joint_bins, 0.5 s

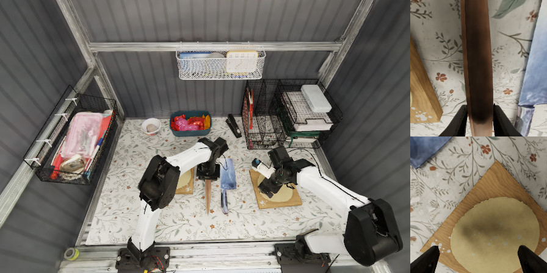R joints 17 77 49 -45 0 -29, 262 -219 83, 27 9 -96, 70 -70 13, 88. L joints -41 121 96 -66 -1 -34, 304 46 48, -3 1 -100, -10 -99 -1, 28. Camera -117 65 882, 63 -1 -77, -2 -100 -1

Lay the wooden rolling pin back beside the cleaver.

128 128 128 128 128 128 255 127 132 124 135 129 122 48
